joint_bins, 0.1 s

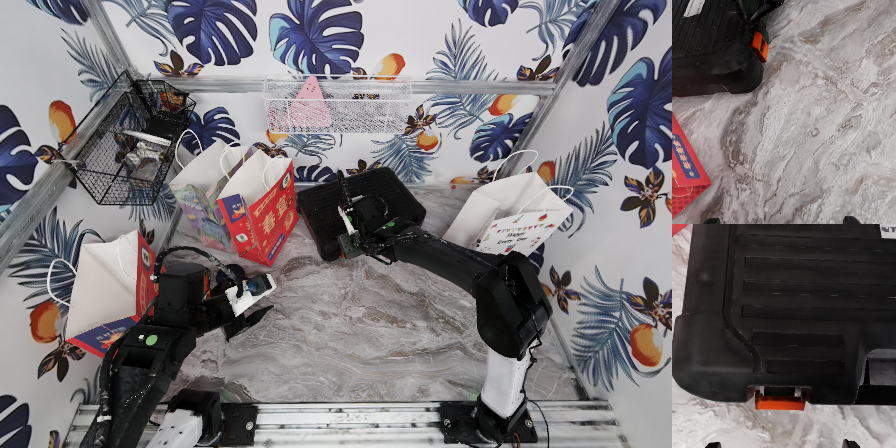R joints 38 112 86 -28 9 9, 418 -15 119, 55 24 -80, 43 -90 3, 54. L joints -8 40 38 -40 31 48, 216 191 197, 56 -59 -58, -82 -48 -31, 56. Camera -73 44 808, 63 -2 -78, -1 -100 2

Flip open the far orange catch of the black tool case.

128 128 128 128 128 128 147 117 126 114 146 123 106 156
